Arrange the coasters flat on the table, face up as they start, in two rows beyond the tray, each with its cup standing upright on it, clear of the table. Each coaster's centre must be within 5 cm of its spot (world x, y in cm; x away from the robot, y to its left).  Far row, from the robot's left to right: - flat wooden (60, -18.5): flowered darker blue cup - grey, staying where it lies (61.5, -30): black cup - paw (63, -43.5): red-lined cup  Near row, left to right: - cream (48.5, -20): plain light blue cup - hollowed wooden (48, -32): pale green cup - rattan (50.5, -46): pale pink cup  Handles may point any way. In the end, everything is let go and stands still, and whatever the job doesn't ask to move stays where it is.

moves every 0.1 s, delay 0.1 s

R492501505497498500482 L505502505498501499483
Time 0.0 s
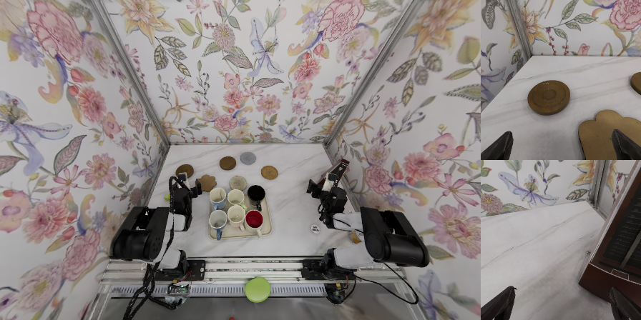C550 R606678359516532593598508480095 L429675359478525594598507521095

R483503510495496500482 L510504511495502499483
R473503518491492500491 L517505519491505497490
R466501525489489500500 L523505526489507496500
R473502521489492500500 L519507521489506496500
R471508518486491499500 L521512519486506496500
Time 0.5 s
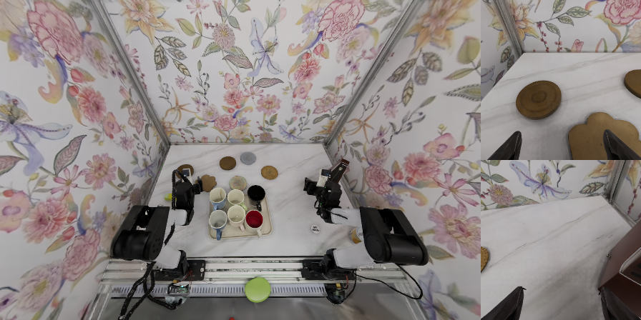C550 R597677366507540592599508489078 L435675366483532593599506515078

R468515517483489499500 L523518518483507497500
R471514514485490498500 L521516517485506497500
R469512516485489498500 L523515517484507497500
R465513516483488497500 L524517516483507497500
R469511515485489498500 L522514514485506497500
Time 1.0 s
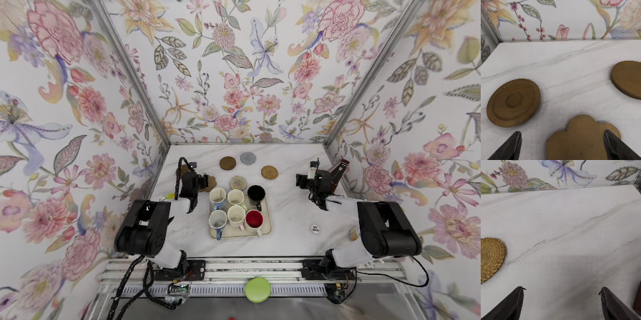C550 R586681373497555584600505500078 L442678373491548587600505507078

R467510515485488497500 L525514514485507497500
R466512514484487497500 L526516513483507498500
R469511512486488497500 L523513513485506498500
R466510513485487497500 L525512513484507499500
R465512512484486496500 L526514512483507499500
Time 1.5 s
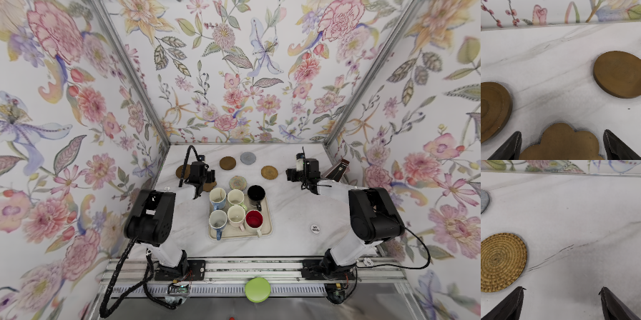C550 R574682380488567573599503513078 L451681380500561579600503498078

R469510512486488496500 L523513510485506499500
R466511511485487496500 L526514509484506499500
R465512510484486495500 L527516508482506500500
R470511509486488495500 L523513509485505500500
R467511509485487495500 L525513508484506500500
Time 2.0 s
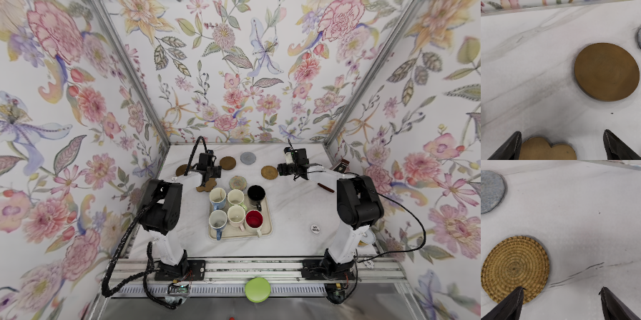C550 R562684390482577561596501527078 L462684387506574567599502489078

R467513506484486494500 L524515506482506501500
R471511507485487495500 L522513506484506501500
R473512503486488495500 L521513504485506501500
R477513499486489494500 L518514499486505502500
R479512500487490495500 L516512501487504502500
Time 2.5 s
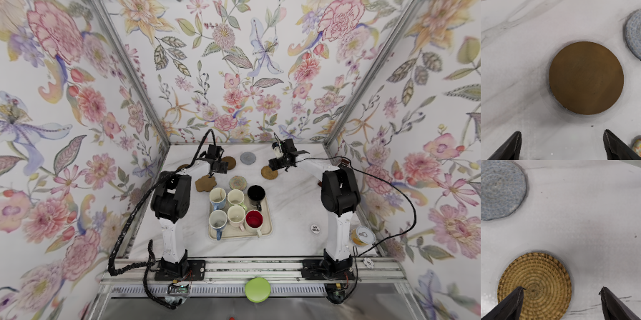C550 R552685396480586548592500539078 L469687392509583555599500483078

R480511498488491495500 L514511500489504502500
R484510495489492496500 L512510499490504501500
R487509494491494497500 L509509498492503501500
R489509494492495498500 L508508499493503501500
R489509496493495498500 L508507499494503501500
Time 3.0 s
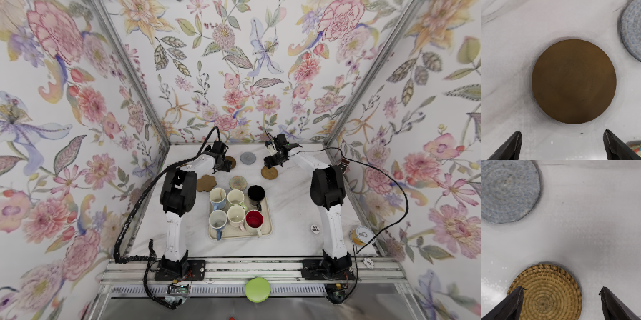C550 R546687399481590539589499546078 L473689393510588547598500480078

R488508498494495498500 L509506501495503501500
R487508498494495498500 L509506501495503501500
R489507496495496499500 L507505500496502501500
R492507494495497499500 L505505499497502501500
R495506493496497500500 L503505498497502501500
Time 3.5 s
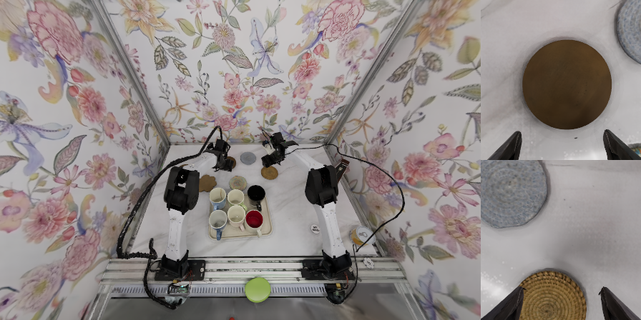C550 R544688400481591536588499548078 L476690394510589544598500478078

R495506495497497500500 L503504499
R495505496497498500500 L503503500
R495505496497498500500 L503503500
R495504497498498500500 L503503500
R496503497 L502502499
